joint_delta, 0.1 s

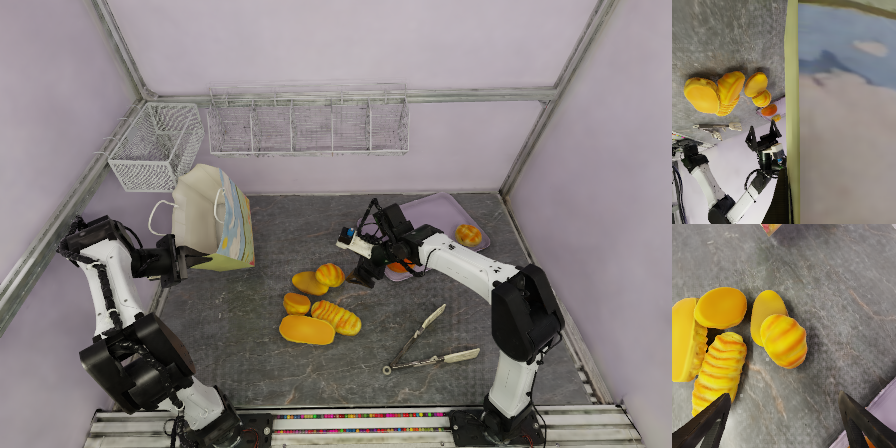R joints 31 107 83 -33 -25 -34, 362 1 126, 19 62 -76, 95 -30 0, 90. L joints 34 91 89 -86 53 -60, 304 352 254, 46 -65 -60, 88 23 42, 2. Camera -121 57 881, 64 -1 -77, -2 -100 0

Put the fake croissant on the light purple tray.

R508525525497497495501 L500500500500500500498
